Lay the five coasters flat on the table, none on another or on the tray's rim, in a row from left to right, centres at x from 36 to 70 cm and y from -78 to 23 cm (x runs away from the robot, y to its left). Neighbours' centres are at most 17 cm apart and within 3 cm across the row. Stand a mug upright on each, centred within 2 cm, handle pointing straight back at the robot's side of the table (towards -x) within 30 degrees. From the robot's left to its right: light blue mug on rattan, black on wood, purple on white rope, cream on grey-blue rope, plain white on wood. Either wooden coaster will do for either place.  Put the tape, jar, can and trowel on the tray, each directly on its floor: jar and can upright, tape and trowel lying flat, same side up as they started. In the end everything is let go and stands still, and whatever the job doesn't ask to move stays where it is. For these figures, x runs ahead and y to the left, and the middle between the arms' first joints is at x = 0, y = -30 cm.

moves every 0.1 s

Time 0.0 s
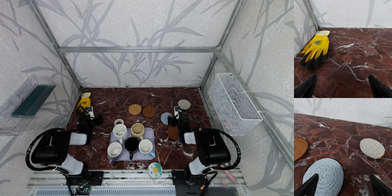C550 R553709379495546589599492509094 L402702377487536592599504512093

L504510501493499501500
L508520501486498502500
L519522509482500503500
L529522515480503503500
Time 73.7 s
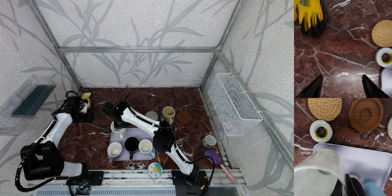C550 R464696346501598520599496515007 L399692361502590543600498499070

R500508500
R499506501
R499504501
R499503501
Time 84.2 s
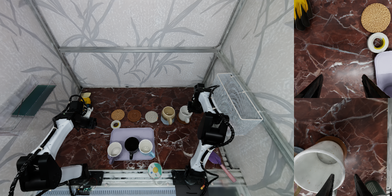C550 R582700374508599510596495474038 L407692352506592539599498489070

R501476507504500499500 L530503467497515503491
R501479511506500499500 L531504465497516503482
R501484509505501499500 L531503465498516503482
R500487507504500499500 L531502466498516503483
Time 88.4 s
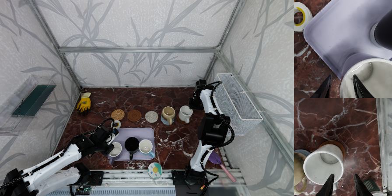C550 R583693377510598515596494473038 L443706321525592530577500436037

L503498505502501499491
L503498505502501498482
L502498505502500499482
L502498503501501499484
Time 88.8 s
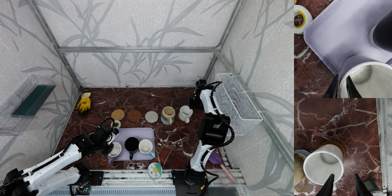C550 R583693377510598515596494473038 L444706321527591531577499436016

L501499502501501500488
L501499501501500500491
L500500501500500500492
L500499501500500500495
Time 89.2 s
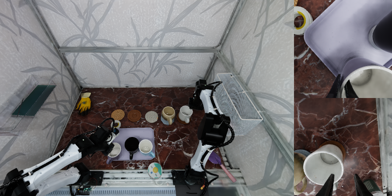C550 R583693377510598515596494473038 L444706321527591531576500435009

L500499501500500500495
L497496496498500502492
L493492491495500503492
L493482492496500503492
L495473493496500502492
L502468499500500499492
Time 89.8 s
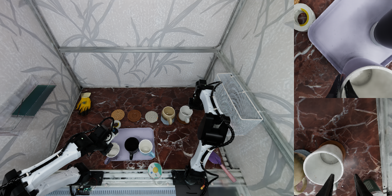C550 R583693377510598515596494473038 L442703320523593529576501435009

L507467505503500496492
L508476506504500495492
L507482505503500496492
L506487503502500496492
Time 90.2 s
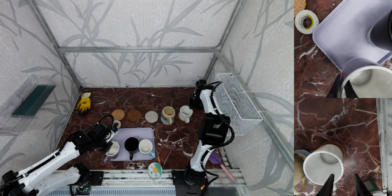C550 R583693377510598515596494473038 L443699321523593529576501435009

L506487503502500496492
L506487504503500496492
L506486504503500496492
L506488504503500496492
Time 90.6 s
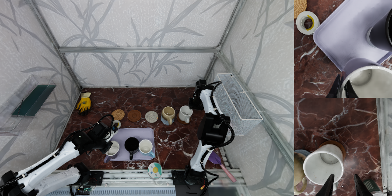C550 R583693377510598515596494473038 L443697322524592530576501435009

L505491502502500496492
L503495500
L502498500
L502499500
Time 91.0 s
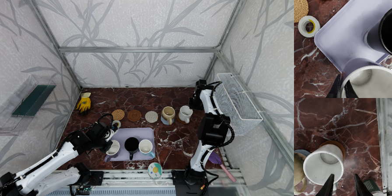C550 R583693377510598515596494473038 L444696322526591531576500435009

hold
hold
hold
L503496510500500499492
L505493520501501497492
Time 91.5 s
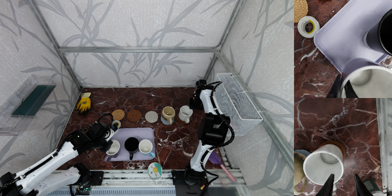C550 R583693377510598515596494473038 L444695323527591531576499436009

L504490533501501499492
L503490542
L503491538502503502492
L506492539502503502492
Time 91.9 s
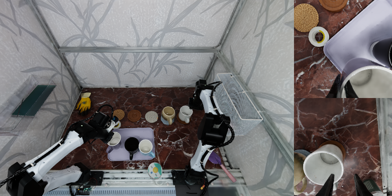C550 R583693377510598515596494473038 L445692334526591531578499437009

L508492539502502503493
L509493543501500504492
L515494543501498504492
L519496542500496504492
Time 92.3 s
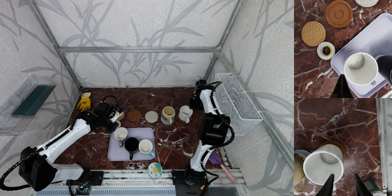C550 R583693377510598515596494473038 L450686348526591534578501437000

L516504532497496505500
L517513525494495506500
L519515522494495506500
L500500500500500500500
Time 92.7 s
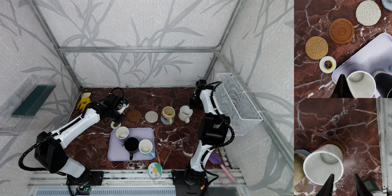C550 R583693377510598515596494473038 L459684359526590535580501440000

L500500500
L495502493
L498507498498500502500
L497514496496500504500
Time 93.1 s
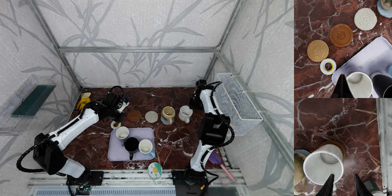C550 R583693377510598515596494473038 L459681359528588538580501440000

L496515496496500504500
L496515496496500504500
L491517493497496505500
L486520489498493506500
L480526477497488506538
L477524469497485505538
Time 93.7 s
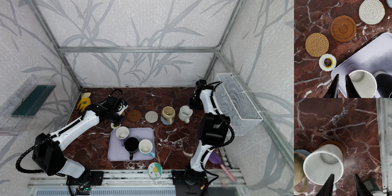C550 R583693377510598515596494473038 L456687356522591536583501445025

L480516469498485503524
L482511473499486502500
L484513477499487502500
L486515478498489503500
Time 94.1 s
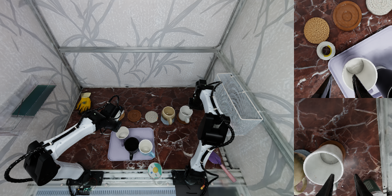C550 R583693377510598515596494473038 L452690347518591537589501455038

L487513481498491503500
L489511484498492502500
L489510486498493502500
L489509486498494503500
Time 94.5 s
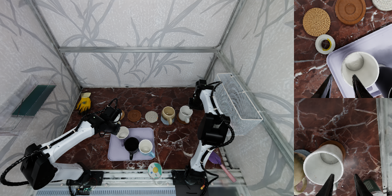C550 R583693377510598515596494473038 L450692344516592536592500461038

L490509486498495503500
L489510486498496503500
L488510485498496504500
L489509487498496504500
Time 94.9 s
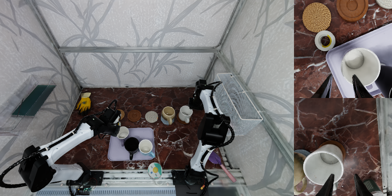C550 R583693377510598515596494473038 L449693342515592536593499463038

L491508490499497504500
L491507491499498504500
L491507492499499504500
L491506493499499504500
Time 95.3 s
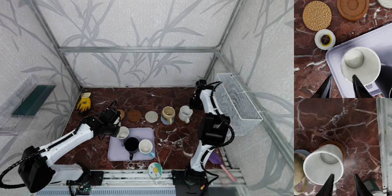C550 R583693377510598515596494473038 L449694341514592536594499465038

L492506493499499504500
L493506494499499504500
L495504495499499503500
L496502497
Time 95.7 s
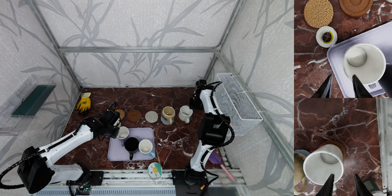C550 R583693377510598515596494473038 L447695340511593536594502466038

L498501498
hold
hold
hold
L509501509503501495500
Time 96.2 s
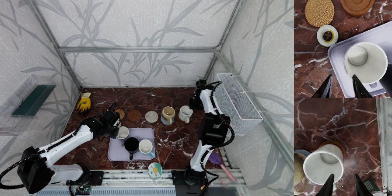C550 R583693377510598515596494473038 L447695339511593536594502466038

L518502519506502490500
L518511524506502491500
L516519525506502493500
L510524521503501496500
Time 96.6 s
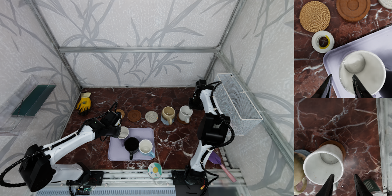C550 R583693377510598515596494473038 L450699343515591539594499465038

L505524517502501498500
L502517512500501499500
L500513508499501501500
L501508505
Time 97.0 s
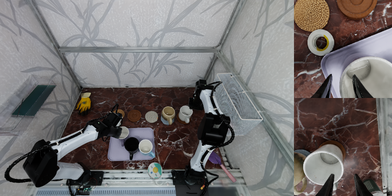C550 R583693377510598515596494473038 L450705344514591538594500466038

L501506505
L501504505500501499491
L501504505500501499491
L501503505500501499482
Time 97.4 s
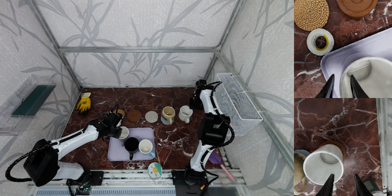C550 R583693377510598515596494473038 L450705344514592538594500466026

L501503505500501499482
L502503504500501499485
L500502503500500500489
L500502500499500501491
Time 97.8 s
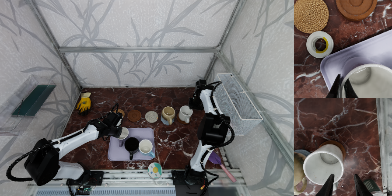C550 R583693377510598515596494473038 L450705345515591538594499465008

L500502500499500501493
L499502500499500501495
L500502500499500501495
L497499496496500501493
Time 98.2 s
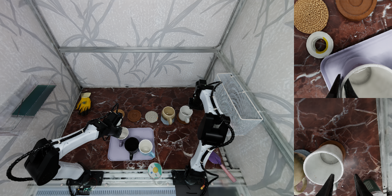C550 R583693377510598515596494473038 L450705346515591538594499465008

L494495492493501502493
L493485495494500502493
L492475499495500502493
L495469507500500500493
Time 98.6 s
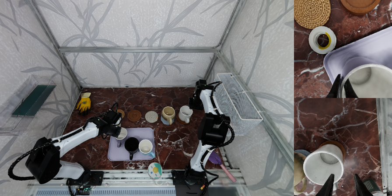C550 R583693377510598515596494473038 L447704345511594532594500465008

L501463519506500497493
L505469518508500496493
L506476513507500496493
L506482507505500497493
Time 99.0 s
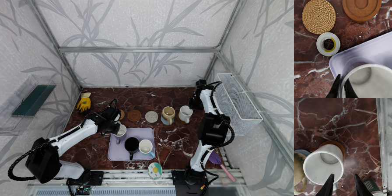C550 R583693377510598515596494473038 L447700348512593534594501465008

L506483506505500497493
L507483507505500496493
L507483507505500496493
L507483507505500496493
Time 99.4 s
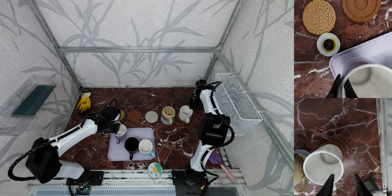C550 R583693377510598515596494473038 L447699348512593534594501465008

L506486506505500497493
L503490503503500498493
L501494501
L501496501
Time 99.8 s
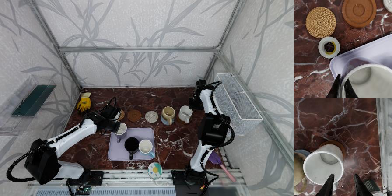C550 R583693377510598515596494473038 L448696349514592537594500465008

L501497501
hold
hold
hold
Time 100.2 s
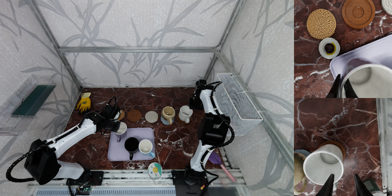C550 R583693377510598515596494473038 L448695350514592538594500465008

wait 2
L502499503498500501493
L504498506496500502493
L511494518496500503493
L517495527496500504493
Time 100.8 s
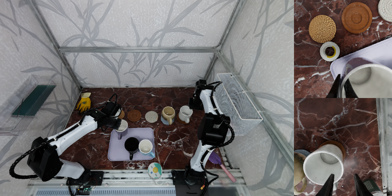C550 R583693377510598515596494473038 L450691354514592537594500465008

L514500523496499505493
L518502521496500504493
L521502519496500505493
L526502523496500505493
